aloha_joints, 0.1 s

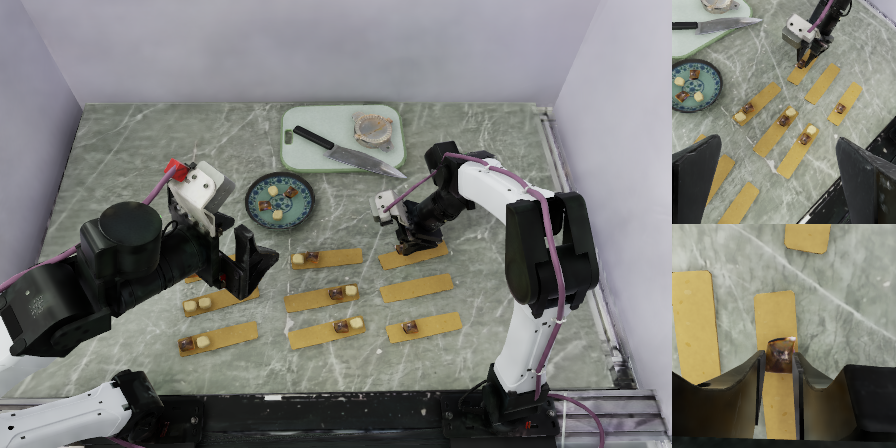R joints 12 109 73 -53 -37 -89, 320 -163 49, -11 59 -80, 98 19 1, 21. L joints -54 47 69 -41 -9 -11, 167 99 351, 67 -67 -32, -67 -73 14, 88. Camera -179 6 955, 52 -3 -85, -2 -100 3
[-0.942, 0.828, 1.202, -0.714, -0.150, -0.198, 1.00, 0.207, 1.898, 1.274, -0.931, -0.639, -1.550, 0.24]

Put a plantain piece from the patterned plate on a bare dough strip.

[-0.942, 0.828, 1.202, -0.714, -0.150, -0.198, 1.00, 0.201, 1.920, 1.264, -0.938, -0.683, -1.567, 0.21]
